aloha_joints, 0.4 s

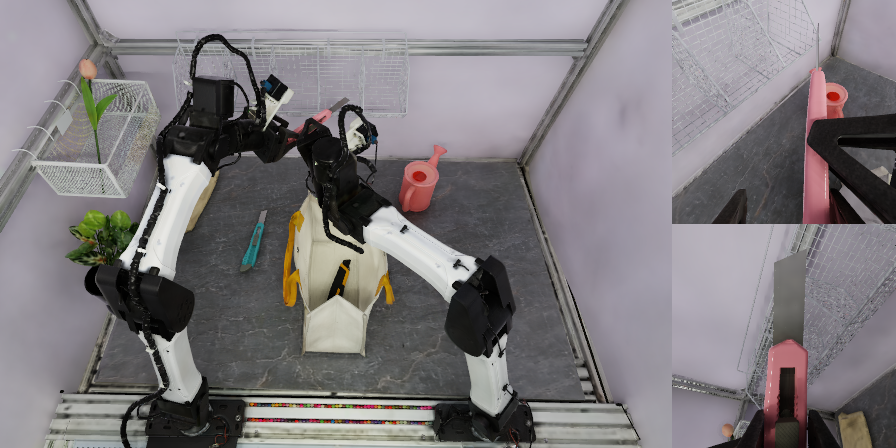R joints 45 116 108 7 29 72, 491 63 375, 97 25 -2, 6 -31 -95, 26. L joints -12 110 123 -45 32 22, 488 110 366, 59 -67 -46, -77 -64 -5, 48. Camera -106 6 921, 55 1 -83, 2 -100 0
[-0.212, 1.913, 2.141, -0.791, 0.562, 0.384, 0.52, 0.785, 2.032, 1.879, 0.118, 0.514, 1.265, 0.28]

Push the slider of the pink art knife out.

[-0.219, 1.707, 1.775, -0.493, 0.510, 0.533, 0.76, 0.788, 2.033, 1.881, 0.115, 0.517, 1.264, 0.00]
